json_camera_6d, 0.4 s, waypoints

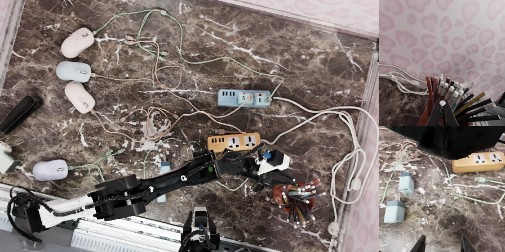R 27 251 1050, -1 -66 75, 100 -1 0, 44. L 269 145 991, 95 31 -5, -30 83 -47, 6. Camera 1169, 1 -4 -100
{"right": {"position": [0.027, 0.251, 1.050], "rotation": [-0.004, -0.751, -0.660, 1.000, -0.008, 0.004], "gripper": 0.044}, "left": {"position": [0.269, 0.145, 0.991], "rotation": [0.105, -0.458, -0.883, -0.296, 0.833, -0.468], "gripper": 0.006}}

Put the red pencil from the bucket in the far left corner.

{"right": {"position": [0.027, 0.251, 1.050], "rotation": [-0.004, -0.751, -0.660, 1.000, -0.008, 0.003], "gripper": 0.044}, "left": {"position": [0.261, 0.114, 0.916], "rotation": [0.086, -0.466, -0.881, -0.209, 0.856, -0.473], "gripper": 0.000}}
